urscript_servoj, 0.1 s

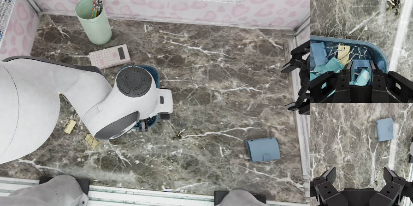R joints 1 -40 -1 -153 0 113 44, 335 -305 313, 1 1 -100, -100 -2 -1, 85. L joints 4 5 -43 -158 10 162 -11, 295 46 66, 1 -1 -100, -99 -13 -1, 29. Camera 147 -3 754, 28 2 -96, 8 -100 0
servoj([0.0145, -0.7028, -0.0121, -2.6711, 0.0011, 1.9765, 0.7682]) # right
rq_move(0) # right
servoj([0.0758, 0.0863, -0.7538, -2.7537, 0.1794, 2.8204, -0.1972]) # left
rq_move(169) # left

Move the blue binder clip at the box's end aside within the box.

servoj([0.0734, 0.0818, -0.7525, -2.7619, 0.1903, 2.8192, -0.2019]) # left
rq_move(255) # left
